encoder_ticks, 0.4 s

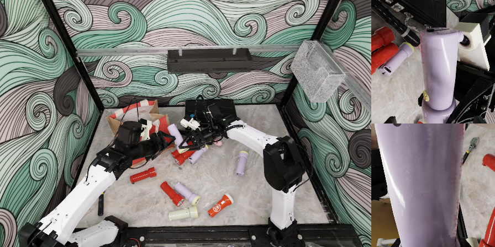R joints 30 112 88 -35 -77 14, 282 52 225, -39 90 -20, 37 -4 -93, 45. L joints -24 62 56 -28 23 -54, 278 107 260, 55 -67 -50, 0 -60 80, 65. Camera -161 25 879, 66 2 -75, -1 -100 -3
2391,3321,3048,1653,1172,2205,45,1770,2751,2687,1731,2307,1432,65

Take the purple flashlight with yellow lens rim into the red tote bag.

2391,3320,3048,1653,1173,2205,18,1769,2843,2709,1816,2307,1415,66
